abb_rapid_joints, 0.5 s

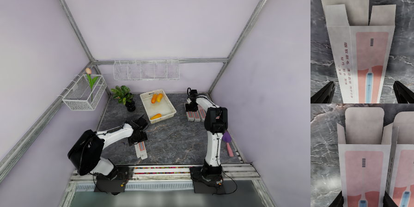R joints 2 132 109 -56 1 1, 489 -294 34, 18 -1 -98, 1 -100 1, 48. L joints -36 91 49 -48 -1 -56, 202 155 28, 0 -2 -100, 34 -94 2, 87. Camera -47 22 791, 64 1 -77, 1 -100 0
T_ROB_R: MoveAbsJ [1.9,132.4,108.6,-56.1,0.9,0.5], vmax, fine, tool0;
T_ROB_R: g_MoveTo 47.6;
T_ROB_L: MoveAbsJ [-36.1,90.6,49.5,-47.6,-0.9,-55.8], vmax, fine, tool0;
T_ROB_L: g_MoveTo 87.3;

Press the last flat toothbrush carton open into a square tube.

T_ROB_R: MoveAbsJ [1.9,133.8,108.1,-55.0,0.8,0.0], vmax, fine, tool0;
T_ROB_R: g_MoveTo 36.6;
T_ROB_L: MoveAbsJ [-36.2,92.1,45.8,-42.7,-0.6,-55.2], vmax, fine, tool0;
T_ROB_L: g_MoveTo 88.9;
